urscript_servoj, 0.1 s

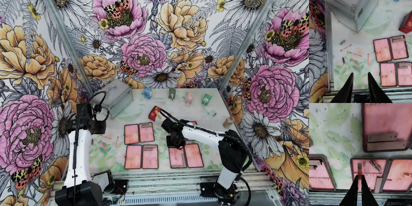R joints 48 104 73 -57 0 44, 222 -59 52, 2 2 -100, 6 -100 -2, 8. L joints 18 64 66 -65 8 16, 250 361 205, 47 1 -88, 0 -100 -1, 31. Camera -130 66 885, 64 0 -76, 3 -100 2
servoj([0.8426, 1.8115, 1.2750, -0.9942, -0.0045, 0.7705]) # right
rq_move(234) # right
servoj([0.3088, 1.1142, 1.1527, -1.1315, 0.1341, 0.2820]) # left
rq_move(171) # left

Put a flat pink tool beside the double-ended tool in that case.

servoj([0.9070, 1.8248, 1.2202, -0.9317, -0.0182, 0.8122]) # right
rq_move(250) # right
rq_move(174) # left
